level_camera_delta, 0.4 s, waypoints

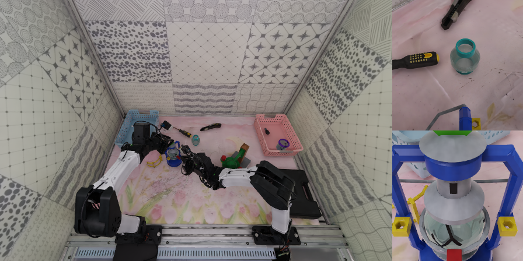R -63 772 441, -67 38 64, 69 0 72, 7. L -126 688 497, 56 56 61, 72 2 -69, 21. Camera 886, 1 77 63, 100 -1 0

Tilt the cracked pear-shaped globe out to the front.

R500499500499501501499 L503509495497500500479
